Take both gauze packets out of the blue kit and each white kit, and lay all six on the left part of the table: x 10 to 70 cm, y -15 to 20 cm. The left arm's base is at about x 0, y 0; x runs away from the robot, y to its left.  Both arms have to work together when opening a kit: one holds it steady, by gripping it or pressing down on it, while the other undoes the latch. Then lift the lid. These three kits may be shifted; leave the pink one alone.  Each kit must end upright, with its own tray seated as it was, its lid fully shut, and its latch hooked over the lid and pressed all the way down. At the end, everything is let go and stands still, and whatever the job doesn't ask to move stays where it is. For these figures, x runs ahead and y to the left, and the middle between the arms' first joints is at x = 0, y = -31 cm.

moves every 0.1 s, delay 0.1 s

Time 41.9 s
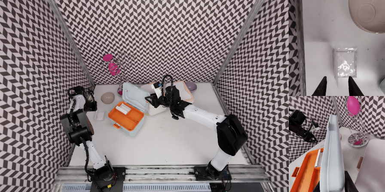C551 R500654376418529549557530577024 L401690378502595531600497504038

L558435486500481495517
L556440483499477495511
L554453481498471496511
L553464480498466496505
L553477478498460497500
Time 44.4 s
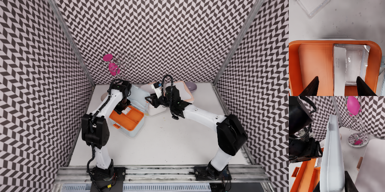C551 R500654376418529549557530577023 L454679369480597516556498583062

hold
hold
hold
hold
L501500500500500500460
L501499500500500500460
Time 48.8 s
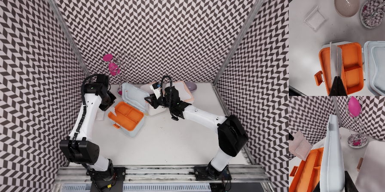C551 R499653374419530551558522579023 L440653361495593536568477570001

R492496487516501488500 L474499487498525506499
R494498490513501490500 L480500489498521504499
R493499489515501489500 L477503487497522505499
R492499488517501487500 L478507486497526505499
R491501485520502485500 L476518485496529506499
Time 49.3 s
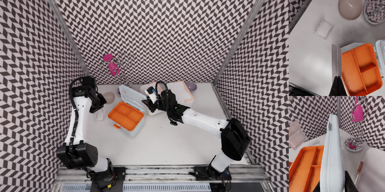C551 R494651369423530556559498581023 L429653357496593536582483554001

R491502485521503484500 L476526486497530506499
R492504487520503485500 L487534493498529506499
R494505490518503487500 L494538501500527505499
R496505493515503488500 L498537506502524505499
R497506495514503489500 L497537508504521504499
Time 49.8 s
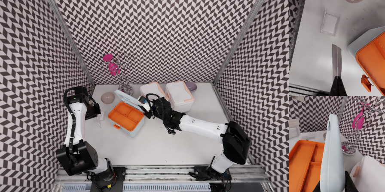C551 R489651360428528564555467577023 L421666349500596528595492529001

R497506496514504490500 L496537509505519504499
R497508497514504490500 L496538509505518504499
R499506501510504493500 L498525511505514504499
R498508500511504492500 L490522511505512503499
R496510499514504490500 L482523512505511503499
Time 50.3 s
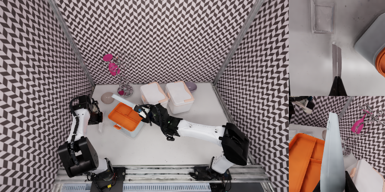C551 R486653355431526567548447570024 L419682348501596526599496510001

R496509500513505492500 L482523508504509501499
R495511500515505491500 L477525507502507500499
R494512500516505490500 L472522508502506499499
R496511502513505492500 L476517508502505499499
R495513501515505491524 L478523507502505499499
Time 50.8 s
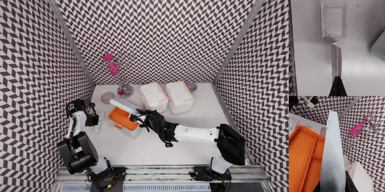C551 R483657350434523572539428558024 L409690348500596529600499505001

R495515500517504490524 L481528507502505498499
R494512498515500488515 L482537506501504498499
R493491499514497492500 L484543505501503498499
R492473503513496496500 L492530506502504498523
R492479501510494493500 L497516508503504498523
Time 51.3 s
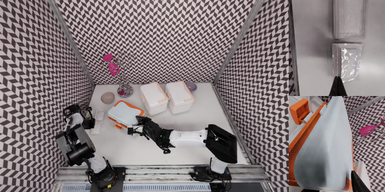C551 R482673345438533572511414549046 L401702348500596528600499504004

R492483499507494492500 L501489509504503499520
R493487497505494492500 L504473507503503498505
R494491496504494492500 L505461505503503497500
R499494492503495492500 L512457502509505496505
R504498489503495492500 L522462495512508495505
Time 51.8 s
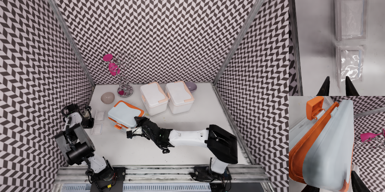C551 R481674344439538570492410542046 L399697350500595531600499502027

R510499485502496494500 L533476487516511492507
R516501483501497495500 L540488483517514490505
R519496486497499499494 L543494484520516489507
R519491490493502501494 L542492490523517489505
R512478501486505505478 L541489494526517490507
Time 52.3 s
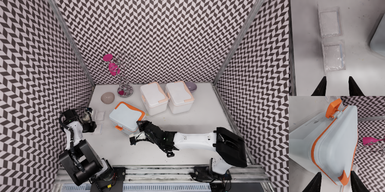C551 R487677337441546566476411540043 L410689342510588547599494491038

R502452511482509512481 L541487495527518491505
R489436522481509516478 L541486495528518491507
R483432530481508516488 L542485494528518491505
R477449535483502511492 L540484494527518491507
R471471537484495505500 L539484494526518491505
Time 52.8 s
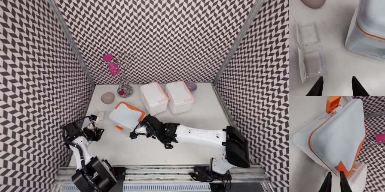C551 R488668340445561557475423558011 L424688336526570567596491473048

R472488531487493502500 L532485496522515493500
R472493528490491500500 L534485494523515492500
R471487528492489501500 L537484491524516492500
R475485524496492505500 L541484488526517491509
R483488518499496508500 L542483487526517490509
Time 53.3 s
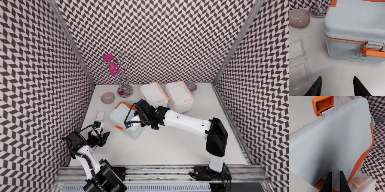C551 R480671350447575539462438568010 L435685332540550577590494457054

R492490510501499509500 L533485490521514491505
R494492508502501509500 L522486494514510492500
R497498506502502509500 L513487497509507494500
R497498506501502508500 L509490498506504494500
R499502504500503507500 L507492499504503494500
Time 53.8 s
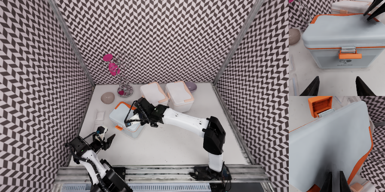C551 R479671351444574537461436567010 L443683329550534579584501446060

R500504504499503506500 L506493499503503494500
R503508503498503504500 L506493499503503495500
R502507503498503503500 L505495500502502495500
R503509502497503502500 L503495500502501497500
R504512501496503502500 L501497500
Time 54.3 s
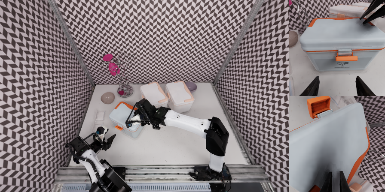C551 R479671351441570539464433565010 L444682328554530579583499444060

R505514500496503501500
R506517499496503500500
R506518498495503500500
R506517498494503499500
R506517499494503498500
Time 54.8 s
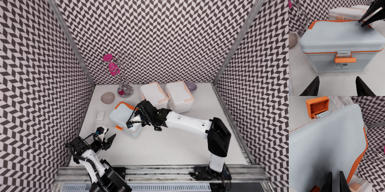C551 R479671351438567541466430563009 L444681328554529579583499444060

R506518499493503497500
R506517499493503497500
R506518499493503497500
R506518499493503497500
R506518499493503497500
R506517499493503497500
R506518499493503497500 L506502505
R506518499493503497500 L513505510499498501500
R506518498493503497500 L517508514499497501500
R506518499493503497500 L511508516498494500500
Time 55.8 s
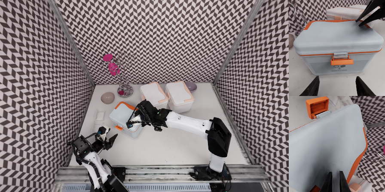C551 R479671351438567541466430563009 L448682329556528578581501441060

R506518499493503497500 L501506519497491498500
R506518498493503497500 L495503516497490498500
R506518499493503497500 L495501514499491500500
R506518499493503497500 L496500513500492501500
R506517499493503497500 L500502511501494501500
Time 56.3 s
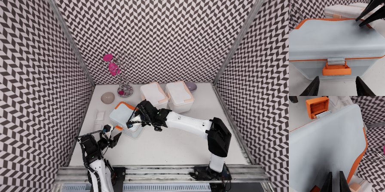C551 R479671351438567541466430563009 L452684332555530578582498443060

R506518499493503497500 L501503511501494501500
R506518499493503497500 L500502511502494501500
R506518499493503497500 L499500511502494501500
R506517499493503497500 L496498510503494502500
R506518499493503497500 L495498508503495502500
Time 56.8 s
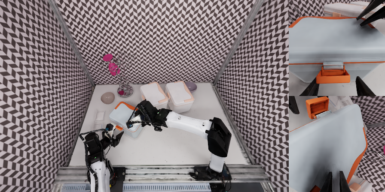C551 R479671351438567541466430563009 L455686334554531578583496444060

R506517498493503497500 L495498506503496502500
R506517499493503497500 L496499505502496501500
R506517499494503497500 L496500504502497501500
R506518498493503497500 L497499504502497501500
R506518499493503497500 L498499504502498501500
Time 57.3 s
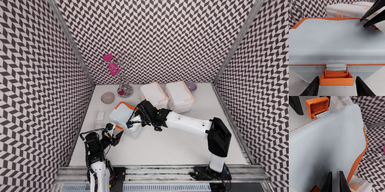C551 R479671351438567541466430563009 L454685335552531580584497446060

R506517499493503497500 L498498503
R506518499493503497500 L499498502
R506517499493503497500
R506517498493503497500
R506517499493503497500
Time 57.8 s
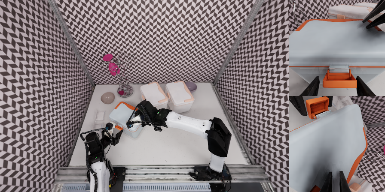C551 R479671351438567541466430563009 L454685336550530581585499448060

R506518499493503497500
R506518499493503497500
R506517499493503497500 L501501499500500500460
R506518499493503497500 L500501499500500500460
R507518499493503497500 L500501500500500500460
R506517499494503497500 L499501500499500500460
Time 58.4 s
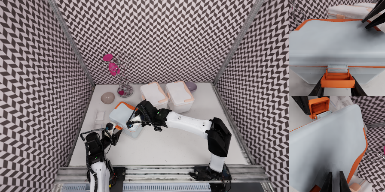C551 R479671351438567541466430563009 L454685336550530581585499448042

R506517499494503497500 L499501500499500500460
R506517499494503497500 L499500499492500504490
R506517499494503497500 L499499498485500508490
R506517499494503497500 L498498498479500512490
R506517499494503497500 L498498496477499514490
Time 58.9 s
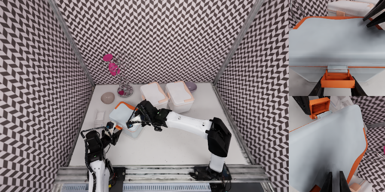C551 R479671350438567541466430563009 L454685336549538578585499447042

R507517499494503497500 L497498495476499514490
R507517499494503497500 L497497494476499514490
R506517499494503497500 L497497494476499514490
R506517499494503497500 L497497494476499514490
R506517499494503497500 L497497494476499514490
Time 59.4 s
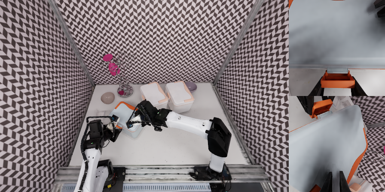C551 R479671350438567541467430563009 L454684336540568562585498448042

R506517499494502497500 L497496494476499514490
R506517499494502497500 L497496493477499514490
R506517499494502497500 L497497492476498514490
R507517499494503497500 L496497491476498514490
R506517499494503497500 L496497491475498515490
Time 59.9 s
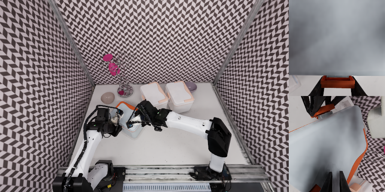C551 R479671350438567541467430563009 L453684336525589537585498447042

R506517499494502497500 L496497491477498514490
R507517499494502497500 L496497491478498513490
R507517499494503497500 L496499491482498511490
R507517499494503497500 L497500492485498509490
R506517499494502497500 L498503493491498505490
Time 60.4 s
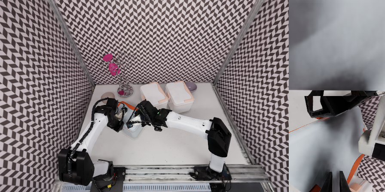C551 R479671350438567541467430563009 L454684337511599513585498448042

R506517499494502497500 L498505494496498502490
R506517499494502497500 L499506494497498501490
R507517499494503497500 L500507496502498498490
R506517499494502497500 L501509498506498495490
R506517499494503497500 L502510500512498492490
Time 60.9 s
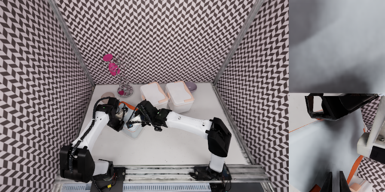C551 R479671350438567541467430563009 L454684337510599513585498448042

R506517499494503497500 L503510501515499490490
R506517500494503497500 L503509503517500489490
R506517500495503497500 L503508504518501488490
R506517500495503497500 L503508505519501488490
R506517500495503497500 L503507505519502487490
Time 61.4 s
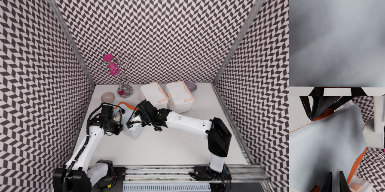C551 R479671350438567540467430564009 L455685337524590537586498449042

R506517500495503497500 L503507504512502491490
R506517500495503497500 L503507503506502495490
R506517500495503497500 L502505503
R506517500494503497500 L501505503
R506517499494502497500 L501505502
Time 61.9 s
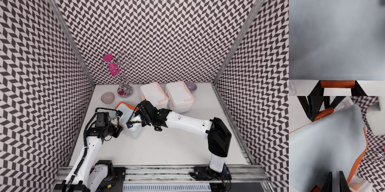C551 R480671350438567541467430563009 L455685338531581550586498449042

R506517499494502497500 L501505502
R506517499494502497500 L501505502
R506517499494502497500 L501505502
R506503502494503497500 L501503501
R507488505494503497500 L500502501500500500490
R508474508495503498500 L500500500
R516467514497506500500
R522460520500510504500 L500502500
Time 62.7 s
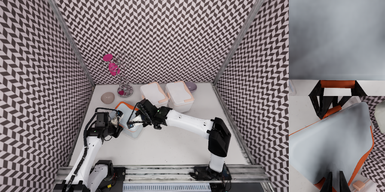C551 R483671348444575536460438568009 L455685338531581550586498449042

R519457523503510508500 L500502500
R526455524505513510500 L506500498497500501490
R531454525507515511500 L512497496495501502490
R536454526508517513500 L518495494494501503490
R523455525509514513500 L514495494495501502490
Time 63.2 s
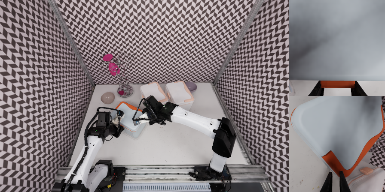C551 R495671350453581535462445575009 L457685338531582548586498449042

R523456526510514513500 L518495488497500501490
R525458527511515513500 L523495484
R533459527511517513500 L531495479498500500490
R523456527512514514500 L522496484
R523454529512515514500 L521496487500497500490
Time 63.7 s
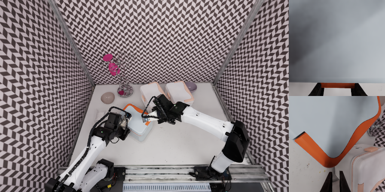C551 R510670353459581541472446579009 L468685332531585543582498443042

R525456528512515513500 L523496488501495499490
R533459529512517512500 L531495485501496499490
R525459526512514512500 L522495490501496499490
R525459526512514512500 L521495493502495499490
R528459526512514512500 L524495494502495499490
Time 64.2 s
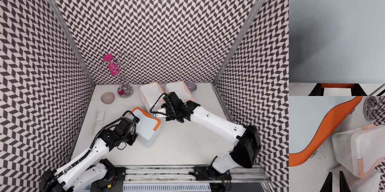C551 R523667356465581547483445581009 L479685325532585541581498442042

R535461527512516511500 L532495491501496499490
R526461526513514511500 L525494495501497499490
R526460525513514510500 L525494495501497499490
R529461526513514510500 L528495494501497499490
R537461527513516510500 L536494491
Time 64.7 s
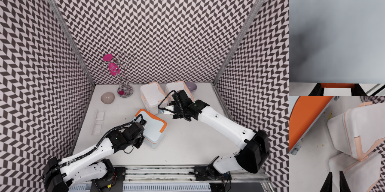C551 R536666359471580552493444583009 L489685321531585542582498443042

R529462526513514510500 L528494494
R528462524514513509500 L527495496501498499490
R530463525514513508500 L530494496501499499490
R538463526514515508500 L539494494
R529462525514513508500 L530494496
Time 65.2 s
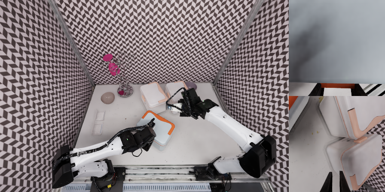C551 R551665363478580555505444583009 L502685317531585542582498442042

R529462524515512507500 L530494498
R531462524515512507500 L532494498502500499490
R539462526515514506500 L541494497
R531462524515511506500 L532494498
R529463523515510506500 L532494500501501498490
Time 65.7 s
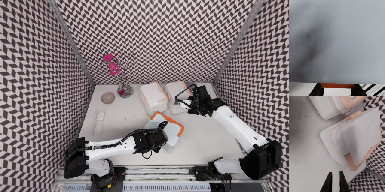C551 R566664366488580558518444581009 L515685315532585541581499441042

R531462524516510505500 L533494501
R539461526516512505500 L542493501501501499490
R530461524516510505500 L534494500
R530460525517510504500 L533494501502502499490
R532458526517510503500 L534494502
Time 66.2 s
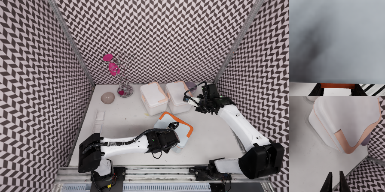C551 R579664368495581559529445578009 L527685315533585541580499440042

R540457529518512503500 L543493504501502499490
R533457528518510503500 L534493503
R532456529518510502500 L532493504
R535457531517510501500 L533493505501503499490
R542457533517512501500 L542493507501503499490
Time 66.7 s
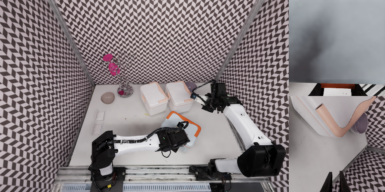C551 R592663370502581559538445574009 L539685316533585540579498439042

R535460530517510501500 L533493505502503499490
R520462526517506500500 L534494506501504499490
R508462523517502500500 L537493508501504499490
R505462524517501500500 L543493510501504499490
R505462524517501500500 L545494513501505499490
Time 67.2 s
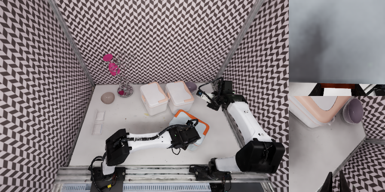C551 R601662372507581559545445570009 L553685319534585540578498437042

R505462524517502500500 L543494515501505500490
R504465522516501500500 L541494515501504500490
R503472519514501500500 L538495517501504500490
R503480514510501500500 L532495518501503500490
R503486509507501500500 L526494518
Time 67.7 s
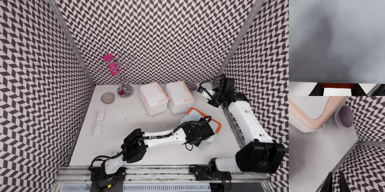C551 R600656376507575566544439565009 L570685324537585539575498434042

R502489506505501500500 L522495517500502500490
R501494503503501500500 L515495514
R500497500 L512496512501502500490
L509497510
L510497510502502499490
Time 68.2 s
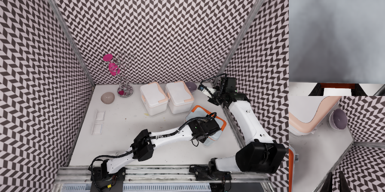C551 R601653378507571570544435562009 L578685328537585538574498432042

L510498510502502498490
L509498511503502498490
L507498510
R500502499 L508500511503501497490
R500502499 L508502511504500497490
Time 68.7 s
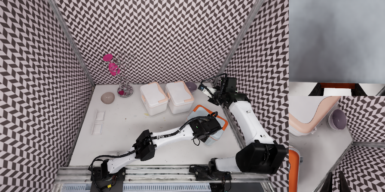C551 R601652378507571570545435561009 L580685329538584538572498431042

R500502499 L508502511504500497490
R501502499 L506502510503500497490
R501502499 L504502509502500498490
R501502499 L503502508
R500502499 L501502506
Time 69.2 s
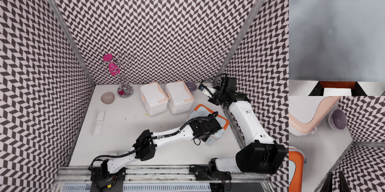C551 R601652378507571570545435561009 L582685330541582540572498431042

R500502499 L500502506
R500502499 L500502506
R501502499 L500502505
R501502499 L499502504
L499502502
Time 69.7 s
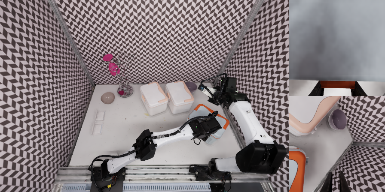C551 R601652378507571570545435561009 L583685331542582540572498430042

L499502502
L499502501
L499502501
L499502501
L499502501
L499502501
L499502501
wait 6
L500501500500500500526
L500501499500500500526
L500501499500500500524
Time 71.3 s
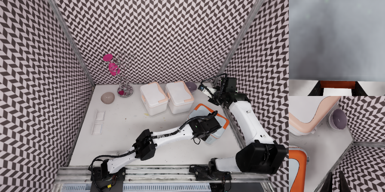C551 R601652378507571570545435561009 L582685332541582540572498430055

L502500497
L496490487
L488480481
L481469476
L480446474502502495500
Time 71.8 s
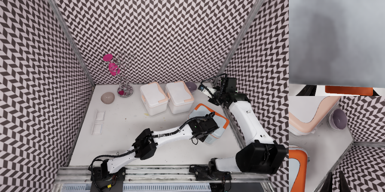C551 R601653378507571570545435561009 L578691331536585539573501432067

L472429485504503490500
L461428498505505489500
L450437517506507489496
L449445533506509488500
L448454543507510488500
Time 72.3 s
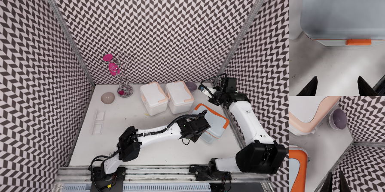C551 R601653378507571570545435561009 L562677329540583539571499430065

L450458543508513488500
R477502489501492500500 L453460539508516488500
R455504477501485500500 L455459536509518488500
R437503468502478500500 L456459536510519487500
R428497467504475501500 L455460535510519488500
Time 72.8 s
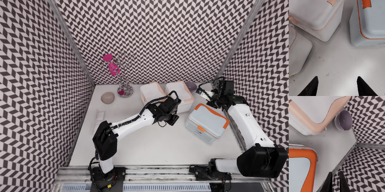C551 R595656373503573569540436566009 L536670351548579539568495427064

R429498467504474502500 L456462534510520488500
R429502467503475502500 L457463533511520488500
R429504467502475503500 L457469530511521489500
R429502468502475503500 L459474528511521489500
R430501468503476503500 L462483526511521490500
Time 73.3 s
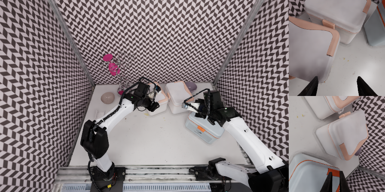C551 R567657358479571567515435574009 L511664371559572538561493421064

R430500468503476503500 L466492527511521490500
R431500468503477504500 L472509528510520491500
R432499469503478504500 L475520529510520491500
R432500469503479504500 L478526530511519491500
R431501470503479504500 L478529530513518490500
